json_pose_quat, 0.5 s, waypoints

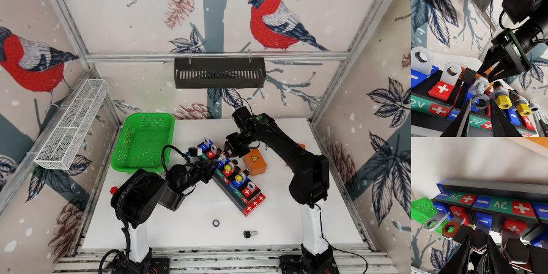R 406 -34 149, 9 43 -90, -79 -52 -33, 24. L 366 28 138, 60 -80 -4, -68 -54 50, 29. Camera -111 72 887, 64 -1 -77, -2 -100 0
{"right": {"position": [0.406, -0.034, 0.149], "rotation": [0.218, -0.869, 0.440, 0.060], "gripper": 0.024}, "left": {"position": [0.366, 0.028, 0.138], "rotation": [0.459, 0.707, -0.142, 0.519], "gripper": 0.029}}

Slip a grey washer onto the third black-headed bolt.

{"right": {"position": [0.405, -0.032, 0.148], "rotation": [0.221, -0.869, 0.437, 0.068], "gripper": 0.000}, "left": {"position": [0.372, 0.023, 0.138], "rotation": [0.460, 0.705, -0.143, 0.520], "gripper": 0.000}}
